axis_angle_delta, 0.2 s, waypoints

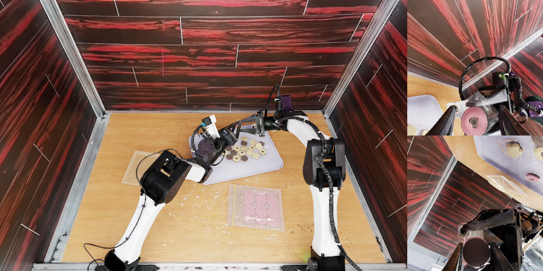R 513 -101 162, 6 97 -22, -85 -6 -53, 29. L 510 -77 171, 75 -62 23, -50 -31 81, 49. Camera -126 52 899, 63 0 -78, 0 -100 0

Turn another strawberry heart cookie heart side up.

right position: 0.0 -0.1 0.1; rotation: 0.43 -0.76 -0.49 0.3; gripper: 2.6
left position: 0.0 -0.4 -0.8; rotation: 0.77 0.53 -0.35 1.7; gripper: 3.5
